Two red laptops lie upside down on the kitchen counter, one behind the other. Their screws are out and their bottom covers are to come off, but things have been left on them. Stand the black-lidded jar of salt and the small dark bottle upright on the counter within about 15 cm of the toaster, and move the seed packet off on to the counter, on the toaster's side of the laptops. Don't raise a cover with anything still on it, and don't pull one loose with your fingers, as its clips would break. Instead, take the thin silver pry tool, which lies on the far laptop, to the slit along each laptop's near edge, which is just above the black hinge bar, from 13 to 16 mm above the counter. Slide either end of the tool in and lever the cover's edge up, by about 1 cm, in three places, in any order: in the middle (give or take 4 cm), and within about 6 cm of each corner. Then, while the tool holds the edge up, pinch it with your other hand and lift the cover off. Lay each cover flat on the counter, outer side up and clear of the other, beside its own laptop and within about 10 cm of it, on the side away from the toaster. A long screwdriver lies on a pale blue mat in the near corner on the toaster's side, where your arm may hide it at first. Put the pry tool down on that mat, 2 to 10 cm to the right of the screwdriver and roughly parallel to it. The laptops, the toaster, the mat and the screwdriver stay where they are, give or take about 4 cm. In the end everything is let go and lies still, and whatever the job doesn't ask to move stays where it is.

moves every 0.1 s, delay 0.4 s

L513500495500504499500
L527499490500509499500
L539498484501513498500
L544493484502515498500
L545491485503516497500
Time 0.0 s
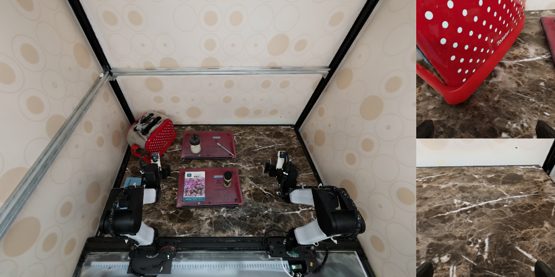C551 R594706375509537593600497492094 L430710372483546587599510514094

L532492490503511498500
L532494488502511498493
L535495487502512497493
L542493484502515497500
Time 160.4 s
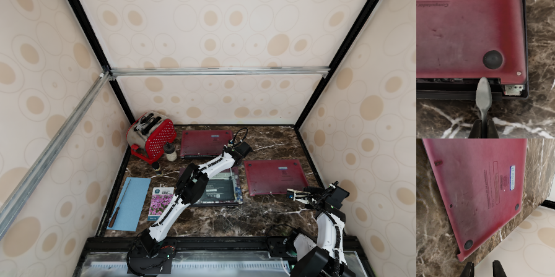C551 R618705334505571570507429570020 L532720385498585553600499504005

hold
L500503500
L500503500
L499503500
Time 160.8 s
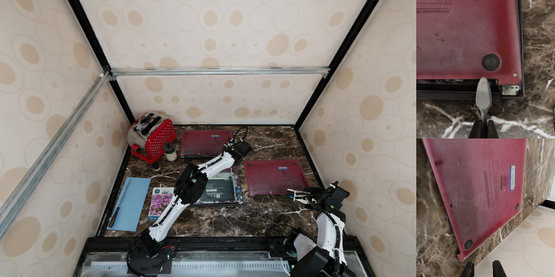C551 R618705334505571570507429570020 L532718385499584554600498504006

L500503500
L500503500
L499503500
L500502500
L500503500
L498502496497502501495
L496502493494504501495
L495502491492505500495
L495502490492505500495
L496501492493504500495
L498501492495503500495
L499501494496502500495
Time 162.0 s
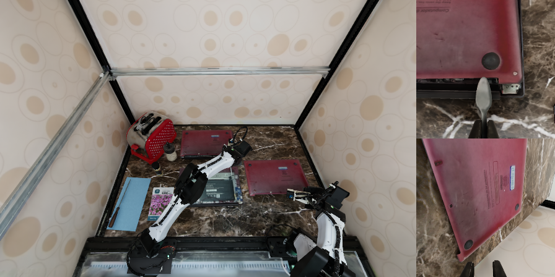C551 R618705334505571570507429570020 L532718384500585552600499502006

L500502496497501500495
L499503497497501500495
L499505498
L500504499
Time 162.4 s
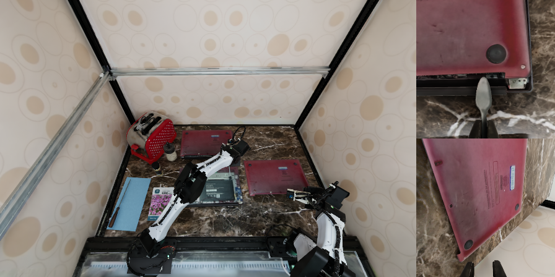C551 R618705334505571570507429570020 L530720383501588547600499500006

L500504499
L501504498
L501504498
L501504498
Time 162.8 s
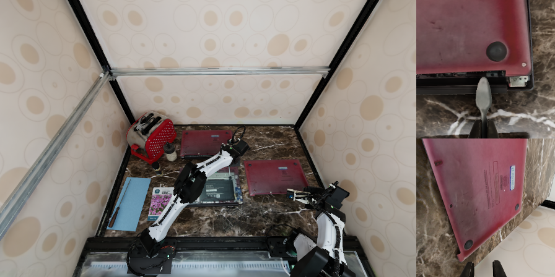C551 R618705334505571570507429570020 L530720383501589546600499499006

L501504498
L501503498
L500503499
L500503499
L500502500
L500502500
L500502500
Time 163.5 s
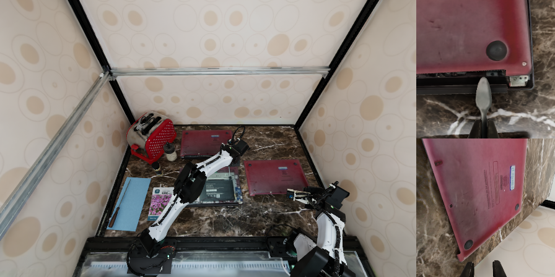C551 R618705334505571570507429570020 L530720383502589545600498499006

L500503500
L500503500
L500503500
L500503500
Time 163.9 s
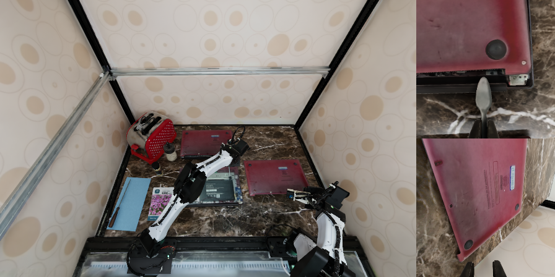C551 R618705334505571570507429570020 L530720383502589545600498499006

L500504501
L500505502
L500506502
L499506502
L499504502
L499502502
L500501502
L500501502
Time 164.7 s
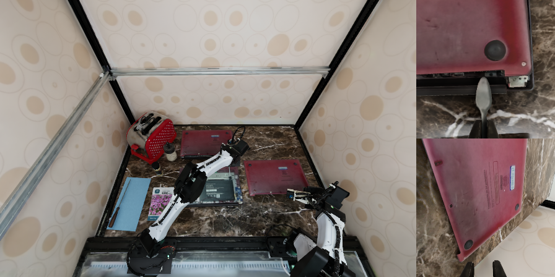C551 R618705334505571570507429570020 L530721383502589545600499499006

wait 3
L500501503
L500501504502500499495
L500500506
L500501507
L499502506502500500495
L500501507
L500500507
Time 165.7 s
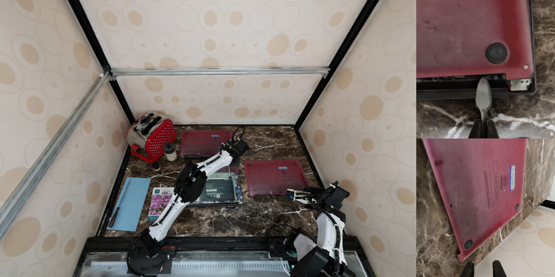C551 R618705334505571570507429570020 L530722384502589545600498499006

L500500508
L500498507502500500495
L500496505
L500495503502500500495
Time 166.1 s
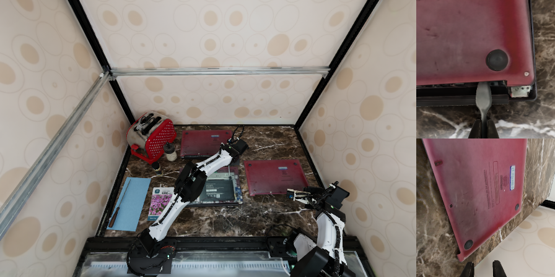C551 R618705334505571570507429570020 L530722386502589546600498499006

L501493502
L500492502502499500495
L501491502
L500491501502499499495
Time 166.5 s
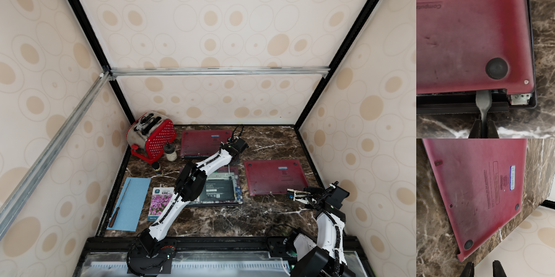C551 R618705334505571570507429570020 L530722387503588547600498498006

L499491501
L499492500
L499493500
L499493500
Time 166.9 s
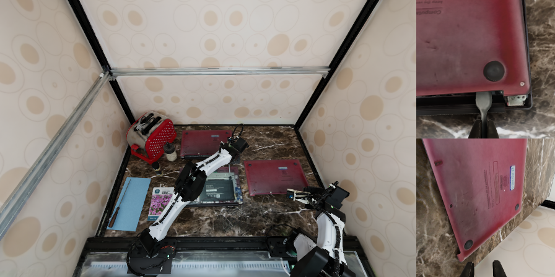C551 R618705334505571570507429570020 L531721388504588548600497498006

L499492500
L499493500
L499493500
L499493500
L499493500
L499493500
L499494500
L499494500
L499493501
L500492501
L501494501
L500495501
L500498500
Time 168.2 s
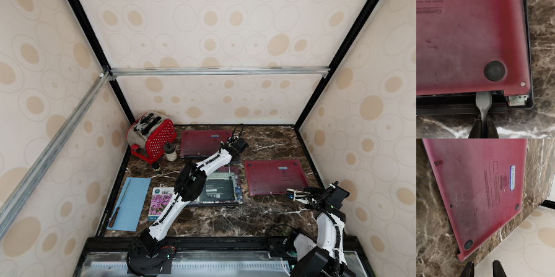C551 R618705334505571570507429570020 L530721388503588547600497499006

hold
hold
hold
hold
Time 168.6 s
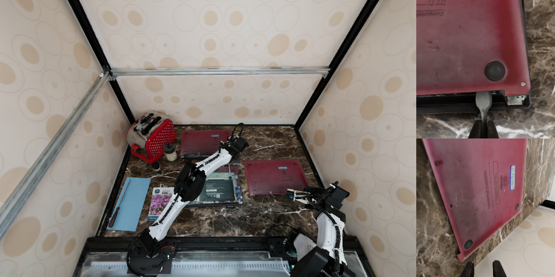C551 R618705334505571570507429570020 L530719388503587548600497499006

L500503499
L500505499
L500506500500500501495
L502506501
L502506502
L502508501500501500495
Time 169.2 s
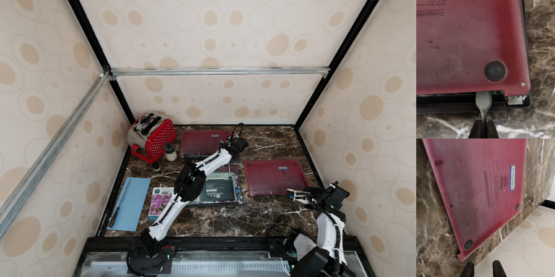C551 R618705334505571570507429570020 L530720388503588548600497499006

L502508501
L502507500
L502507500
L502507500
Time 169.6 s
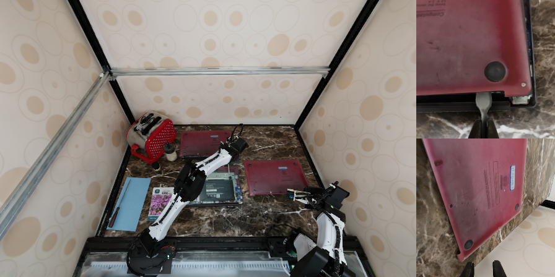C551 R618705334505571570507429570020 L529720388502588548600498499006

L502507500
L502506500
L502506500
L501506500
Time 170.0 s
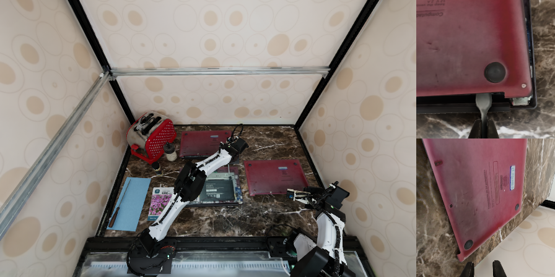C551 R618705334505571570507429570020 L529721388502587548600498499006

L501507500
L501507499
L501507499
L500506499
L500506499
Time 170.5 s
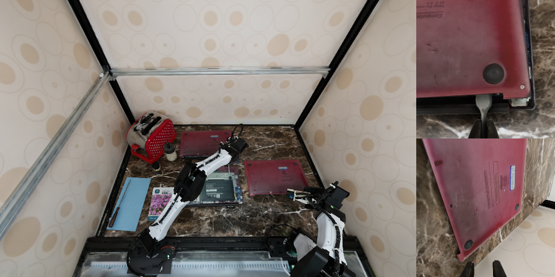C551 R618705334505571570507429570020 L530721388503587549600498499006

L500506499
L500506499
L500505496497500501495
L500505494496500501495
L500503491495500501495
L500500489495500500495
L501498488496500499495
L501497487496499499495
L501497486496499499495
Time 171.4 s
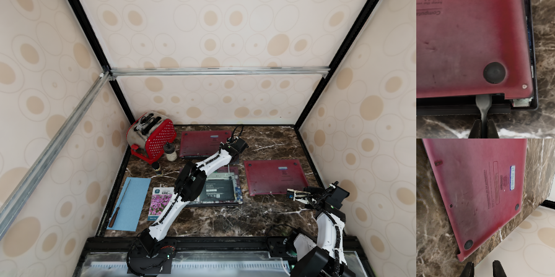C551 R618705334505571570507429570020 L529722388502588548600499499006

L501497483496500499495
L500497480495500499495
L500497479495500500495
L501496480495501500495
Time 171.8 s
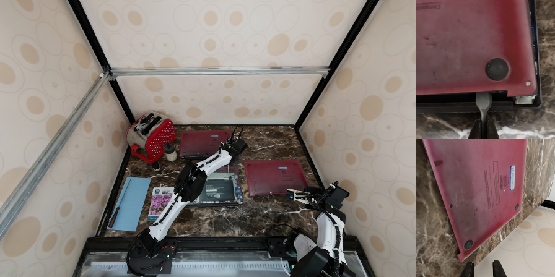C551 R618705334505571570507429570020 L529722387501588547600499499006

L501496480495501500495
L501496480495501500495
L501496481494501500495
L501496481494501500495
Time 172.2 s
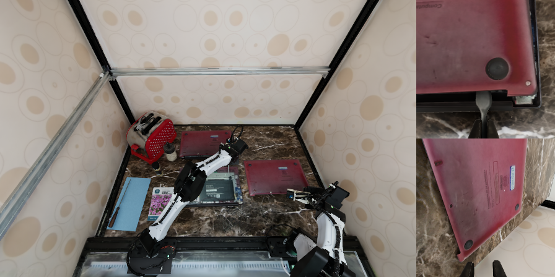C551 R618705334505571570507429570020 L529722387502588548600498500006

L501495482494501500495
L500496483495501500495
L500496489496501500495
L499496496
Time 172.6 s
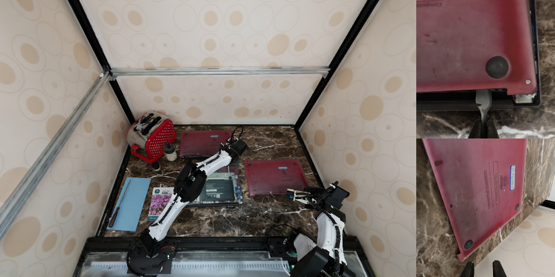C551 R618705334505571570507429570020 L529722387502588548600498500006

L499496502
L499496504
L499497505
L499497505
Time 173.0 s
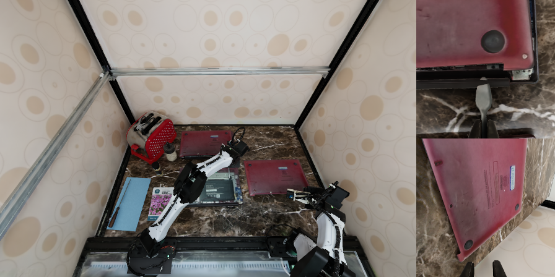C551 R618705334505571570507429570020 L530722381502590543600499499006

L499496505
L500497504
L501497504
L501497504
L501497504
L502498503
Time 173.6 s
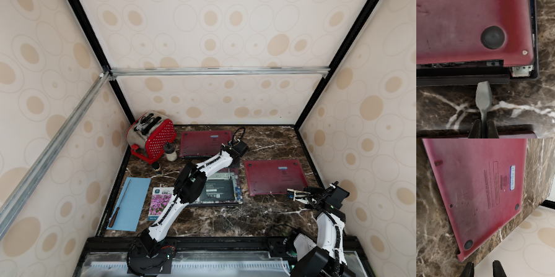C551 R618705334505571570507429570020 L530722380502591542600499498006

L502498503
R494499505500500500505 L501495500501501499495
R489498511501499500505 L500492498500503498495
R482497519502499500500 L499490495500504498495
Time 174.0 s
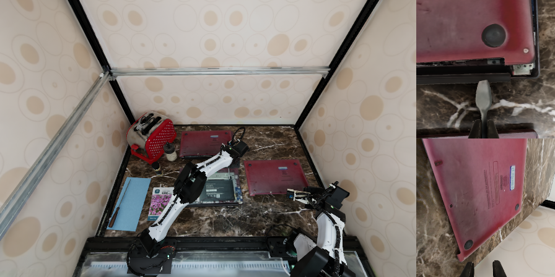C551 R618705334505571570507429570020 L530722380502591541600499498006

R481495524503500500500 L498488492499505498495
R480496526503501500500 L497486491500504498495
R482495528503503500500 L496486490500503498495
R484492529504504499500 L487489490500501499495
R485490531505504499500 L479491491
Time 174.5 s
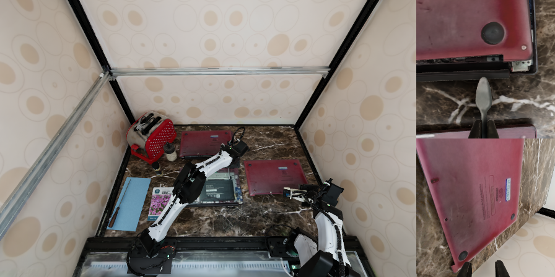C551 R613705338501570571504429570024 L529721379503591541600498497006

R487485532507504499505 L468495495501500500495
R489481533508504499505 L460498501502499500495
R492478530509504499500 L463499505
R491478530509504499500 L463500506503499499495
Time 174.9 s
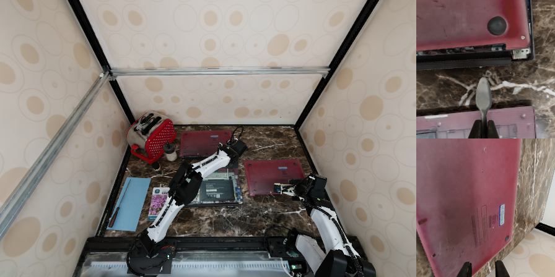C551 R603706345497571570501430571024 L527716376504592540600498495006

R489480530509503499500 L464500505
R490482529508503499500 L469501503502500499495
R489481530508503499500 L466500504
R488480531508502499500 L465500505503500499495
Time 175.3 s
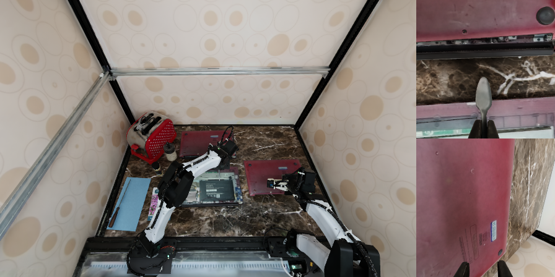C551 R597706351496570571500429570028 L514715374502592539600499498006

R488480530508502500500 L466502502
R487480530508502500500 L464502503502500500495
R485481530508502500500 L464502503
R486481528508501500500 L467503502
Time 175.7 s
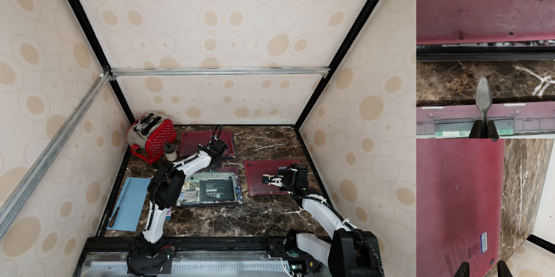C551 R592706357496569572499428569028 L502715374501592540600499500006

R486481529508501500505 L464503502502501500495
R485481530508501500505 L463502502503501500495
R485482529508501500500 L467502501
R482482531508501501500 L465503502503501500495
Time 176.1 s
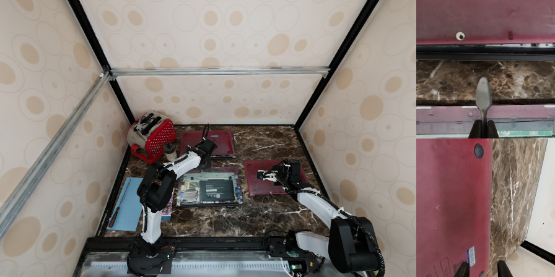C551 R586704363494567574497426567028 L489715374499592540600500503006

R481482533508501501500 L466504504503501500495
R485482529508501501500 L475505503
R485481528508501501500 L486507504502502500495
R486482526508501501500 L497508505502503499495
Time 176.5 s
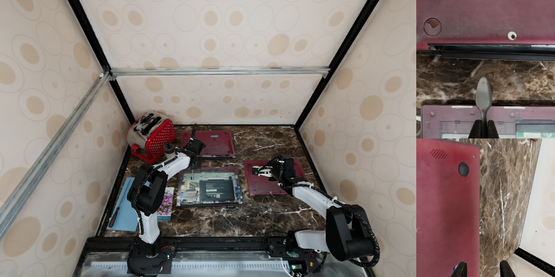C551 R581704369493566575495425566032 L478715374497591540600501505006

R483483527507501501500 L499509505502503499495
R488485522507501501500 L500510503502503499495
R491485519506502501500 L500512502
R493485518506502501500 L500513502
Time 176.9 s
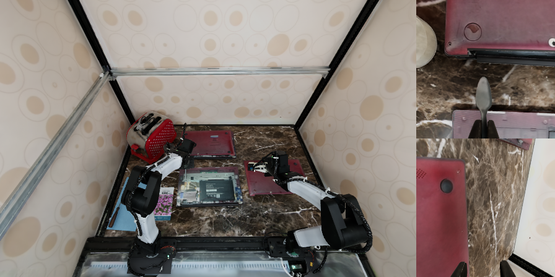C551 R576702376491564576494423564032 L467715375496591542600501507006

R491485519506502501500 L499512503
R491486518506501501500 L499513503
R492487517505501500500 L499515502
R492487517505501500500 L499516502
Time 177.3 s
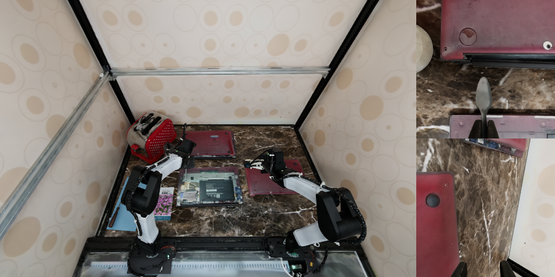C551 R572702380490563577494422562032 L468716376498590544600500505006

R492486517506501501500 L499517502
R493487514505501501500 L498518501
R496488512505502501500 L498518500
R497487511505502501500 L498518500
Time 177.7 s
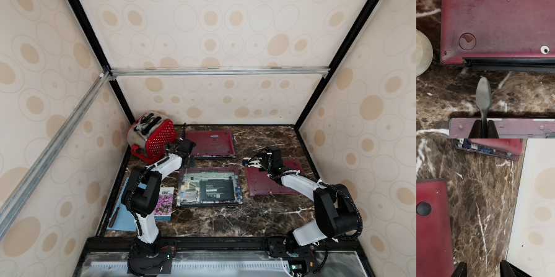C551 R570701382489562578493421562032 L468715377498589545600500504006

R497488511505502501500 L499517499
R497488510504502501500 L499518499
R497488510505502501500 L498516498
R498489509504502501500 L499510498
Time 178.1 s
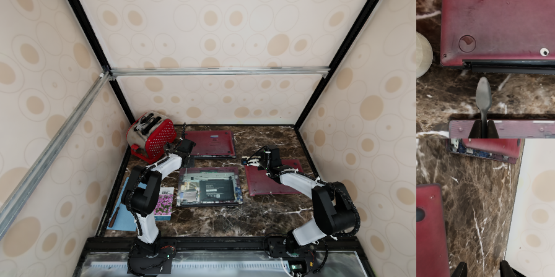C551 R568701384489561578493421561032 L468715378498589546600499504006

R500494505 L500503500
R501498503
hold
hold
